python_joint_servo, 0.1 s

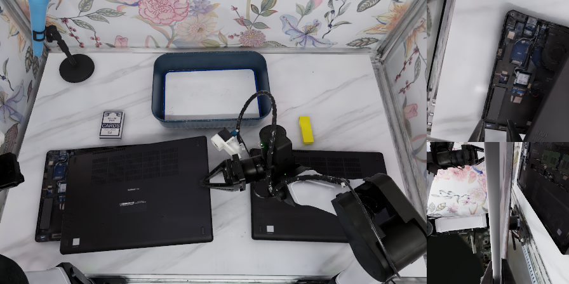R joints 30 103 42 39 -74 65, 236 15 150, -25 96 -11, 8 -9 -99, 5. L joints 35 85 71 -68 6 17, 238 457 151, 19 0 -98, 32 -95 6, 21. Camera 1 -5 862, 43 0 -90, 1 -100 0
right.servo_j([0.515, 1.806, 0.737, 0.673, -1.286, 1.142])
right.gripper.move(0.005)
left.servo_j([0.619, 1.481, 1.236, -1.186, 0.108, 0.292])
left.gripper.move(0.021)

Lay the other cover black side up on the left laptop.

right.servo_j([0.587, 2.022, 1.002, 0.987, -1.270, 1.521])
right.gripper.move(0.000)
left.servo_j([0.625, 1.469, 1.218, -1.103, 0.071, 0.323])
left.gripper.move(0.020)
